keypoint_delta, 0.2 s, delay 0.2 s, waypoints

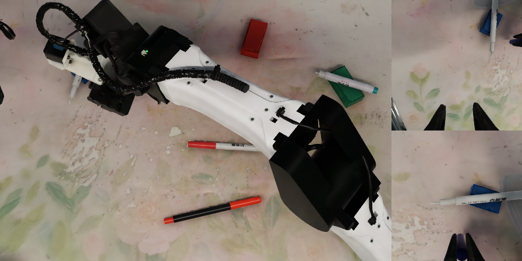R -178 805 356, -50 84 19, 31 -3 95, 12. L -325 708 303, 6 97 24, 97 0 -25, 33. Camera 855, -3 94 33, 100 3 0

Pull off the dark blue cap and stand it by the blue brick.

R500513499507503499499505477 L501499497504500500496500502
